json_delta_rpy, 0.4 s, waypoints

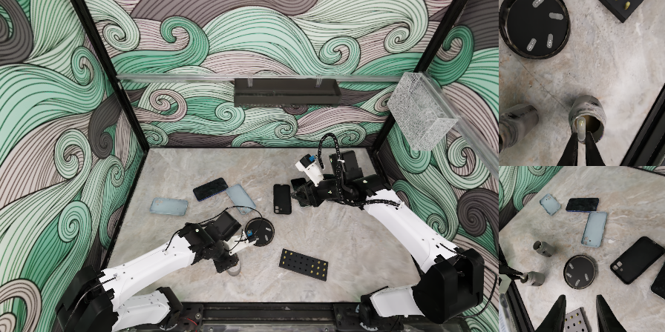R 314 -92 240, 32 70 -65, 70 -63 -33, 30. L 158 118 103, 17 -30 -94, -90 -43 -3, 10. Camera -135 62 908, 64 0 -77, 0 -100 0

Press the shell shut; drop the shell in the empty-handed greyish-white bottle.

{"right": {"position": {"x": 0.1, "y": 0.0, "z": -2.3}, "rotation": {"roll": -0.2, "pitch": 0.5, "yaw": 0.0}, "grip": 0.33}, "left": {"position": {"x": -9.4, "y": 10.8, "z": -7.5}, "rotation": {"roll": 3.8, "pitch": 2.8, "yaw": -0.3}, "grip": 0.07}}
